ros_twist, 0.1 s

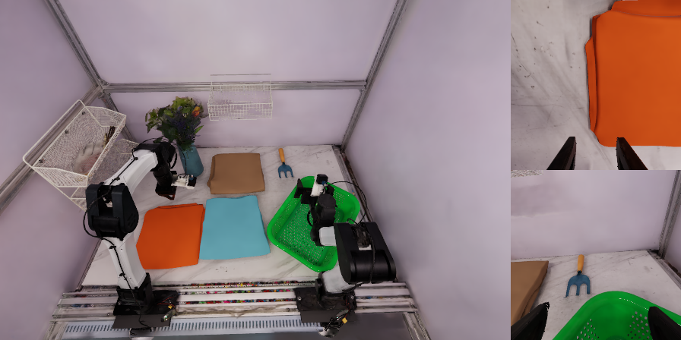R 388 -303 160, 100 -2 -9, -2 -100 -9, 92. L 379 275 112, -1 1 -100, -100 -7 1, 37. Camera -137 -67 864, 65 -1 -76, -2 -100 0

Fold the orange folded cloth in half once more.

right_twist: {linear: {x: 0.000, y: 0.000, z: 0.000}, angular: {x: 0.00, y: 0.00, z: 0.00}}
right_gripper: {position: 0.092}
left_twist: {linear: {x: -0.028, y: -0.017, z: -0.146}, angular: {x: 0.01, y: 0.08, z: -0.01}}
left_gripper: {position: 0.036}
